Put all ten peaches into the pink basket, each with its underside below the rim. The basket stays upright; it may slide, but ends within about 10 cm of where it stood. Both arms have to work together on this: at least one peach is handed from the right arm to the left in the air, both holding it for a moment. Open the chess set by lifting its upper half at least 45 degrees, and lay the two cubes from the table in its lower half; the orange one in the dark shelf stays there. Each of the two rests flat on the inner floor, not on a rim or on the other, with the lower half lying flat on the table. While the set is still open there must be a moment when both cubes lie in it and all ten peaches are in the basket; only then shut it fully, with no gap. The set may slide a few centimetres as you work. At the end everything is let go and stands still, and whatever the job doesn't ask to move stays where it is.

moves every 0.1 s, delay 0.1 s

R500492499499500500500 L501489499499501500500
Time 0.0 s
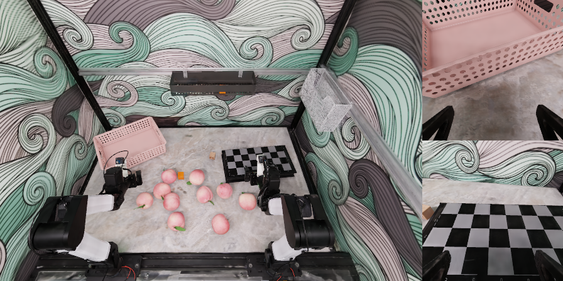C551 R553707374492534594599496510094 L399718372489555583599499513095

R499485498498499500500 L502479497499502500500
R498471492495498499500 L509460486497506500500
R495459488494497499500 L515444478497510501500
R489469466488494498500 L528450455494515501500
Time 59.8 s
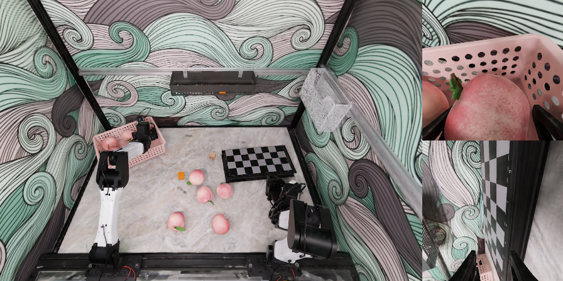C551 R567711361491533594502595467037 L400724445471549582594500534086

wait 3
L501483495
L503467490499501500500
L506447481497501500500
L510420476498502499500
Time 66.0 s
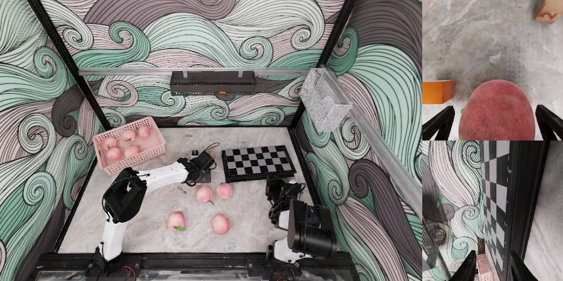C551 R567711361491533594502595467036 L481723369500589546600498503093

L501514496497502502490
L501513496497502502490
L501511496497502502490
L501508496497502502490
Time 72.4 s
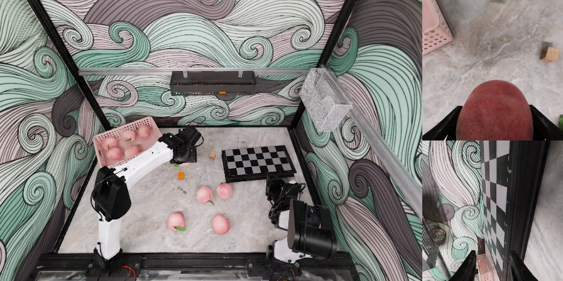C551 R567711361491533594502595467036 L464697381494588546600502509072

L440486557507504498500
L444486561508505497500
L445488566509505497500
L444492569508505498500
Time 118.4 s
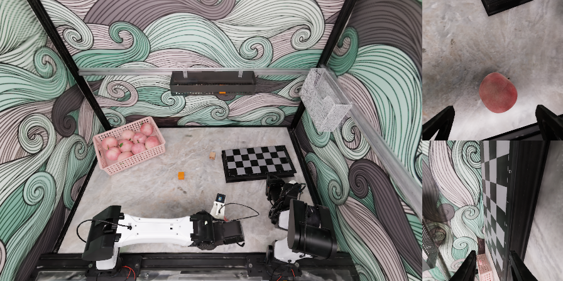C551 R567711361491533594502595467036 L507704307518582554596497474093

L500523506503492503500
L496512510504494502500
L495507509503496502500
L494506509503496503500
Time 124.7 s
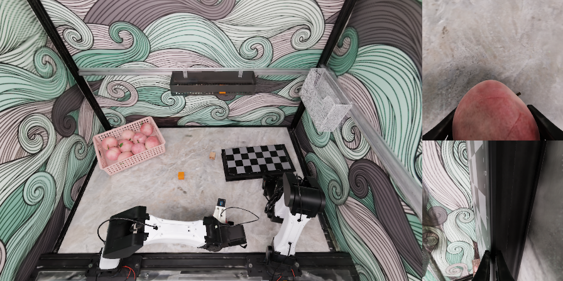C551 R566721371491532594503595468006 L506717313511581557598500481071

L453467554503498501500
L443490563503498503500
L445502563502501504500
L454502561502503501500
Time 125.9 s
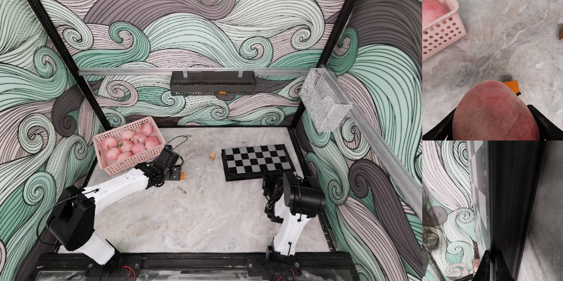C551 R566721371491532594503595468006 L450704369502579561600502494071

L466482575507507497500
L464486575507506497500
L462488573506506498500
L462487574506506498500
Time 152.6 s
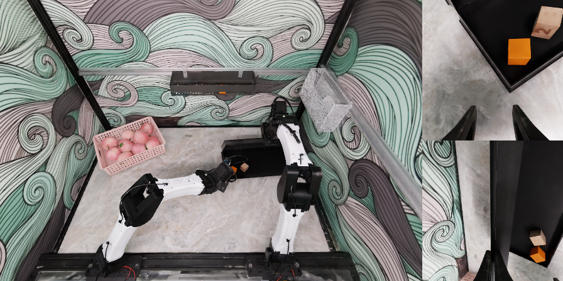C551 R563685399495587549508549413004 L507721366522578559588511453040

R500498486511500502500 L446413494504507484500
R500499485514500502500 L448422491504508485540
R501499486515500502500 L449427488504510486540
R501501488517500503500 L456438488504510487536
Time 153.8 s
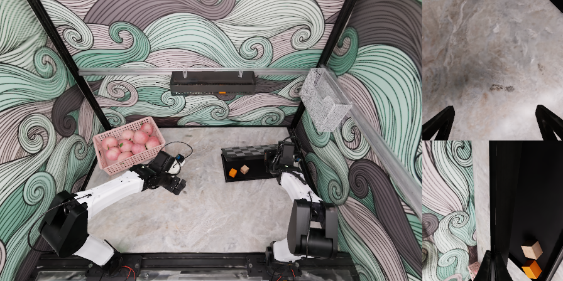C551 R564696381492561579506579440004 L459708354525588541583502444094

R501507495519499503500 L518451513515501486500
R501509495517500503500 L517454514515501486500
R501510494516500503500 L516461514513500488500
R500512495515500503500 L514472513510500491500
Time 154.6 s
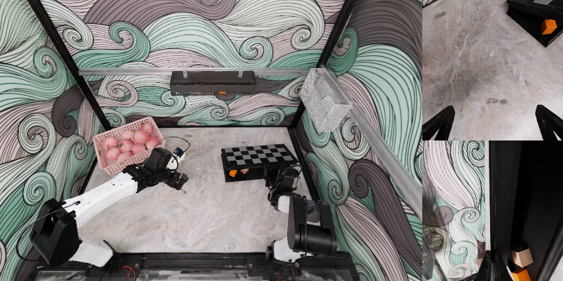C551 R565706374491537593504593463004 L464696357536578551582499443094

R500533492503500502500
R500536492
R500536491
R499530492
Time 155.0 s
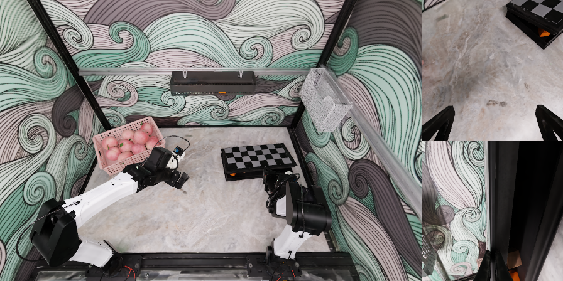C551 R566713373491531595504595470004 L464695358537578551582499443094

R499526492
R499523493496500501518
R499522492496500501518
R499516493497500502512
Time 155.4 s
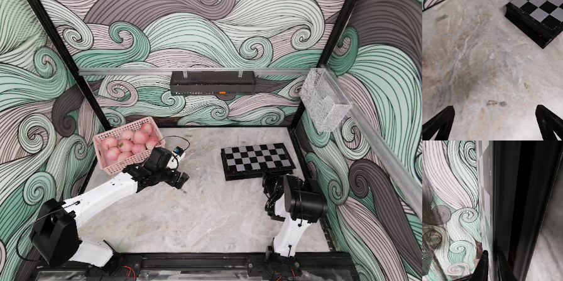C551 R566718373491531595504595469015 L464695358537578551582499443094

R499506496
R499505496
R499507496498500503500
R499508495498500503500
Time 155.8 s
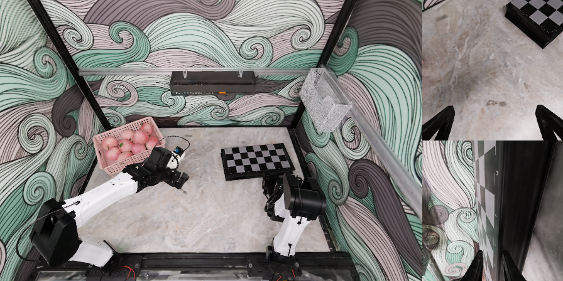C551 R566719372491531595505595469021 L464695358537578551582499443094

R499508495498500503500
R498507496498500503500
R499503499
hold
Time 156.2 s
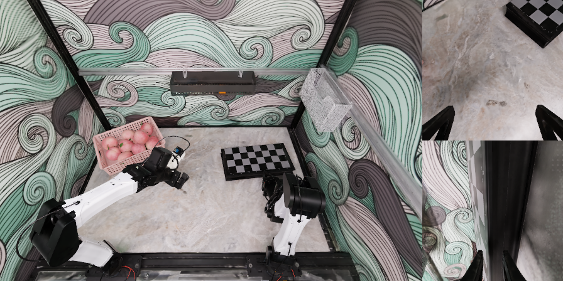C551 R566721371491533594504594467021 L464695358537578551582499443094

hold
R500494493
R501489486
R502482475500499500540
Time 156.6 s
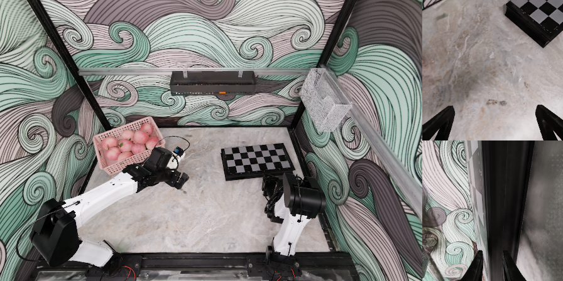C551 R566721370492533594502594467021 L464696358536578551582499443094

R502476469501499500540
R501474470500498500540
R499475473498497500535
R497483479496497500525
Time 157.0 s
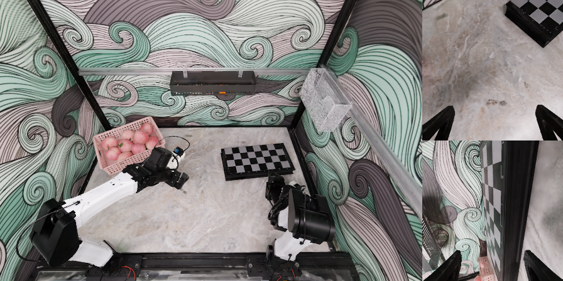C551 R568711362493528596502596472078 L464696358536578551582499443094

R495493480493497500508
R494509483490497501500
R495515485489498501500
R496515489491498501500
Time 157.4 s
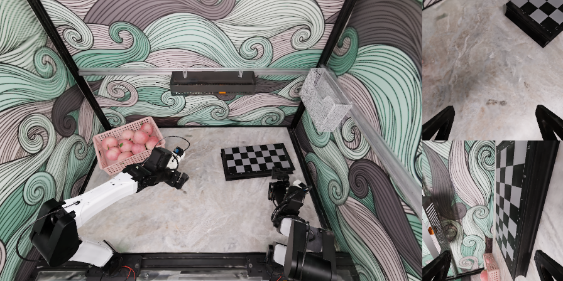C551 R569703358493526596502597474094 L464696358536578551582499443094

R497512492494498500500
R497508494496498500500
R497506496497498499500
R497504497498498499500
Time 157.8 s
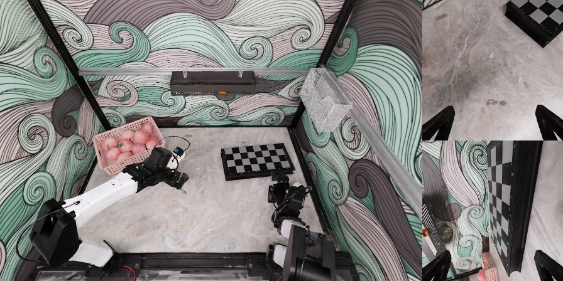C551 R568705356492530595501595470094 L464696358536578551582499443094

R497503497
R498501498
R499501498
hold
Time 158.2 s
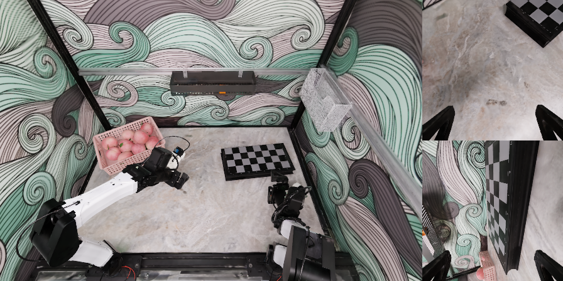C551 R568706355491532594502595468094 L464696358536578551582499443094

hold
hold
hold
hold
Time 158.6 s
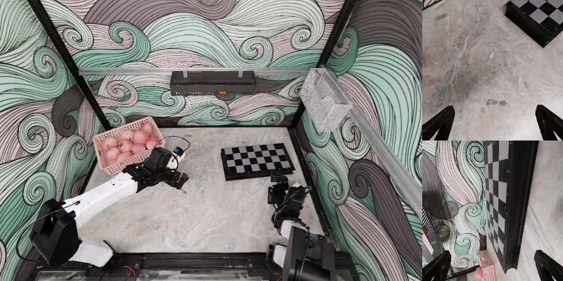C551 R568706355490532594503595468094 L464696358536578551582499443094

hold
hold
hold
hold
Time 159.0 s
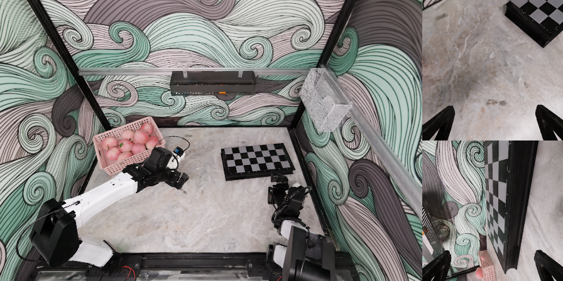C551 R568706355491532594503595468094 L464696358536578551582499443094

hold
hold
hold
hold
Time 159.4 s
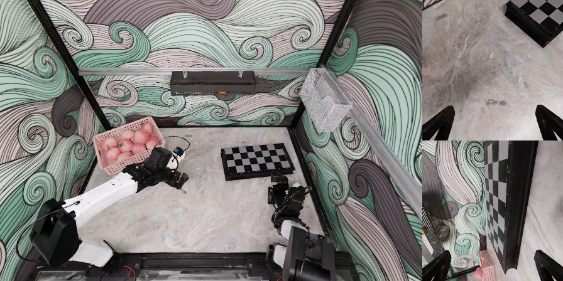C551 R568706355491532594503595468094 L464696358536578551582499443094

hold
hold
hold
hold
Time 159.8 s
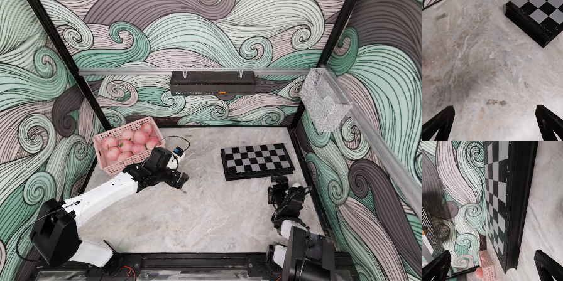C551 R568706355491532594503595468094 L464696358536578551582499443094

done
